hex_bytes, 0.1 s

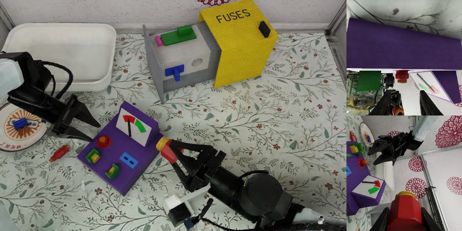R 5 508 197, -82 -3 57, 13 -98 14, 38. L -206 609 294, 74 64 -21, 29 -1 96, 37. Camera 708, 0 87 49, 100 0 0

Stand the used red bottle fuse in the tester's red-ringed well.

800800800800800800FFF8038037FD800800800986
